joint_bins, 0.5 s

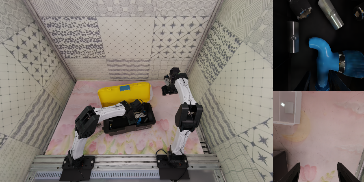R joints -2 112 110 -72 -3 -13, 429 -316 182, 27 5 -96, 17 -98 0, 66. L joints -52 122 92 -48 2 20, 271 -54 33, 8 -19 -98, -95 -30 -2, 36. Camera -120 -70 884, 63 -1 -77, -1 -100 0

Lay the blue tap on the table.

128 128 128 128 128 128 184 128 128 128 128 128 128 101
